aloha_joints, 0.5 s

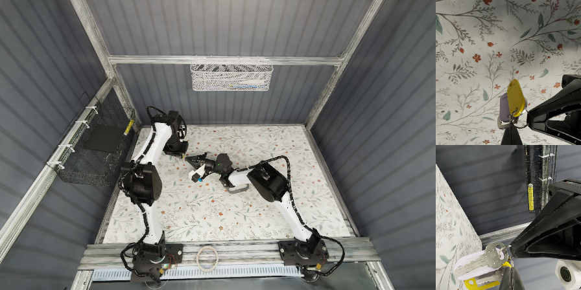R joints 45 142 85 66 -30 -74, 384 198 147, 25 96 14, 16 -19 97, 1. L joints -9 114 112 -84 6 2, 386 230 166, 4 -11 -99, -19 -98 10, 2. Camera -119 67 876, 63 -2 -78, -3 -100 1
[-0.152, 1.997, 1.954, -1.464, 0.100, 0.031, 0.02, 0.788, 2.474, 1.479, 1.157, -0.528, -1.285, 0.01]

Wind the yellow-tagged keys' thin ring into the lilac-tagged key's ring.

[-0.149, 1.983, 1.936, -1.452, 0.104, 0.042, 0.00, 0.808, 2.598, 1.522, 1.368, -0.485, -1.304, 0.00]
